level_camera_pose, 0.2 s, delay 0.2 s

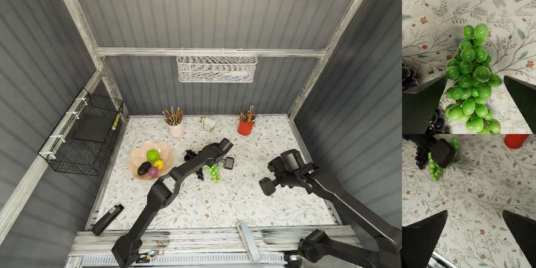R 298 713 333, -28 85 45, 85 0 52, 86. L 79 838 482, 11 90 42, 97 0 -25, 86. Camera 882, 0 78 63, 100 0 0
R574678333472585545585500552086 L520709370511590542597500475086

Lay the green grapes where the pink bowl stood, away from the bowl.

L509687358511590542597500475086
